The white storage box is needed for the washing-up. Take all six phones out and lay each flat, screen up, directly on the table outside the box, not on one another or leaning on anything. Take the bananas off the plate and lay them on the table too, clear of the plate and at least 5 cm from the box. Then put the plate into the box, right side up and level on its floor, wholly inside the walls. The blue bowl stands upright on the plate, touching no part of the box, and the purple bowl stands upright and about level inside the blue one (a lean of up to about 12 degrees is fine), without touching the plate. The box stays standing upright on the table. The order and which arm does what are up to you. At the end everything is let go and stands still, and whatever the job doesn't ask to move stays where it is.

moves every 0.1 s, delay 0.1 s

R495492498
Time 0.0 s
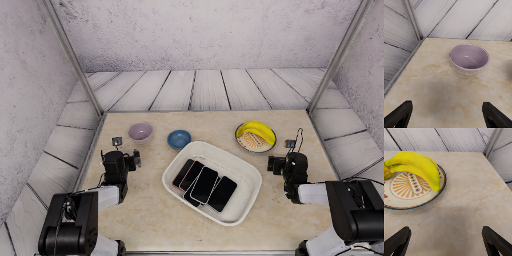C548 R594702386515547587599493486087 L424692387482539590598505518088

R491483497498500500500
R483473494496501501500
R478464494496502503500
R472470492493504504500
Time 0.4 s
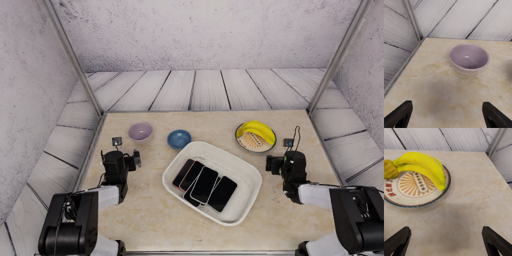C548 R587693385512548587599494489087 L424692387482539590598505518088

R471483486488506505500
R469497482483508505500
R471501479482509506500
R472501478483510506500
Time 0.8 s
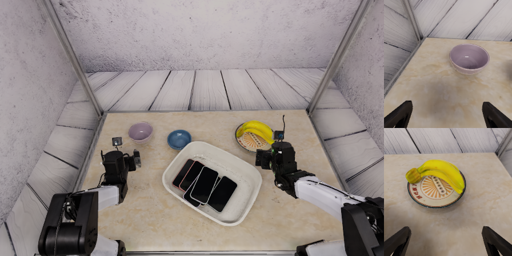C548 R574689382510558581599498489087 L424692387482539590598505518088

R472501478483510506500
R471503479483510507500
R471505479483510507500
R471506478483510507500
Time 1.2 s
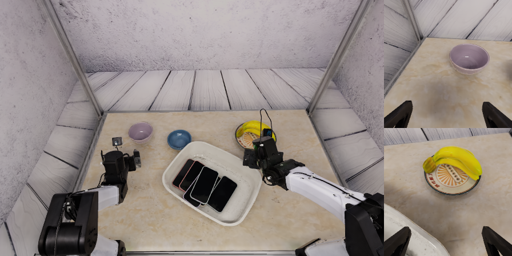C548 R561688378508569572599504485087 L424692387482539590598505518088

R471505478484510506500
R470503478484510506500
R470503479484509507500
R470503478484509507500
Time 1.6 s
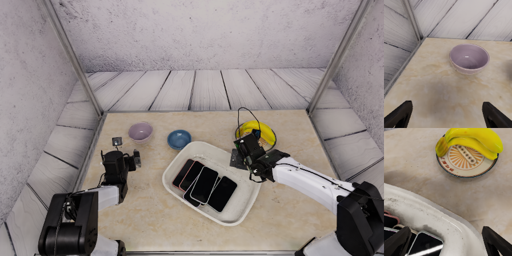C548 R549688373505579561597510479087 L424692387482539590598505518088

R468505478484508508500
R466506477484507509500
R465506477484507509500
R465505477483507509500
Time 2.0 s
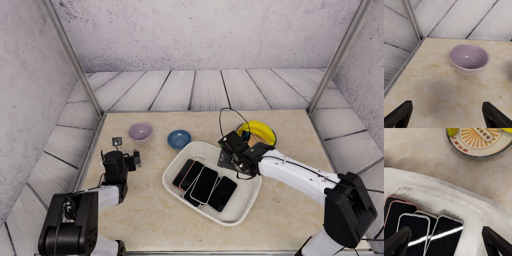C548 R535689367499588548595516472087 L424692387482539590598505518088

R463505478483506509500
R464506477483506508500
R464507477484505507500
R477506481488504504500
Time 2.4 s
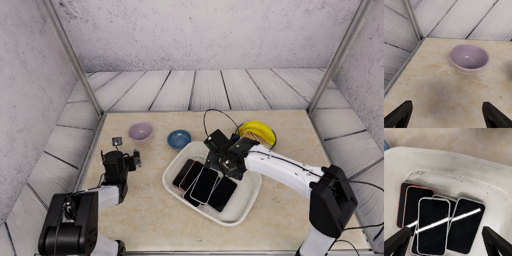C548 R523689363492592537592521467087 L424692387482539590598505518088

R480507483490504503500
R483508486491504501500
R480508488492503501500
R485506490494502500500
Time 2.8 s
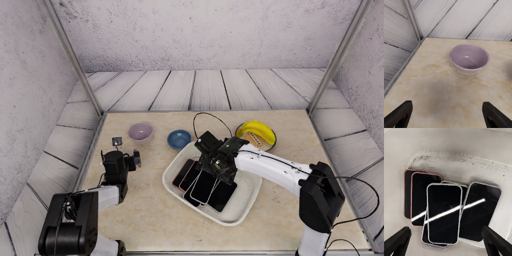C548 R516692360489595530590522463087 L424692387482539590598505518088

R492508491495502499500
R496509494496502498500
R496511495497501498500
R496511496497501498500
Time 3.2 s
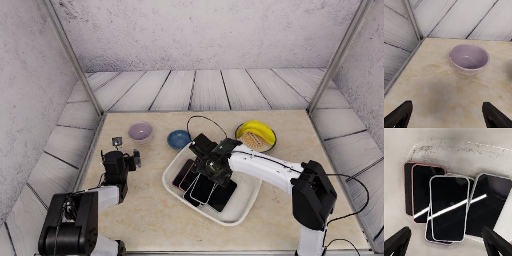C548 R513694358490596527590521461087 L424692387482539590598505518088

R495509497
R495509497
R495510497498500498500
R495509497
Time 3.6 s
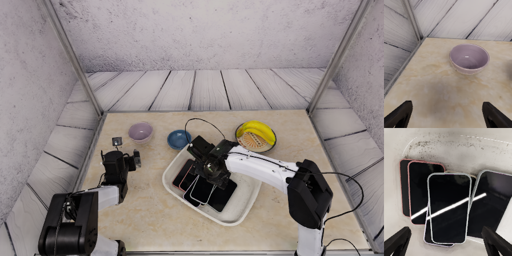C548 R512697358490596526590520460087 L424692387482539590598505518088

R497507498
R498503499
hold
hold
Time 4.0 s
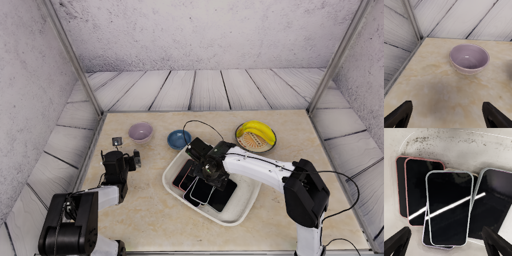C548 R512698358491596525590519460087 L424692387482539590598505518088

hold
hold
R501501498
R502501498
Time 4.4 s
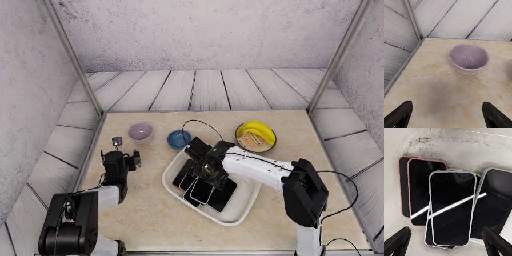C548 R510698358490596526590520460087 L424692387482539590598505518088

R502501498
R502500499
hold
hold
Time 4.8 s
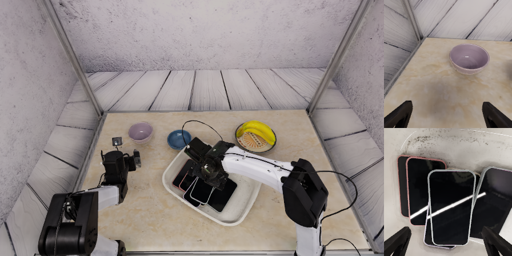C548 R511698358491596525590519460087 L424692387482539590598505518088

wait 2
R499507501
R499515501
R499522500
R499525499
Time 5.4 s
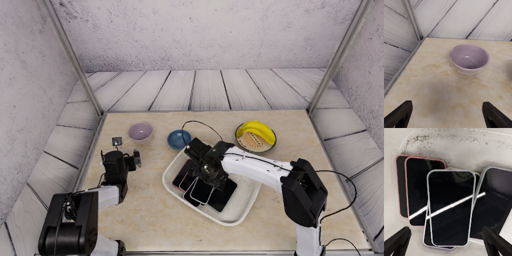C548 R511700358491596525590518460087 L424692387482539590598505518088

R499524499
R498517500
R499514501
R499513501
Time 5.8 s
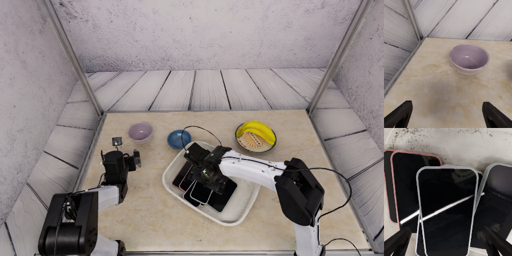C548 R510705357492597524590518460087 L424692387482539590598505518088

R500515500
R501516500
R501516499
R501513499
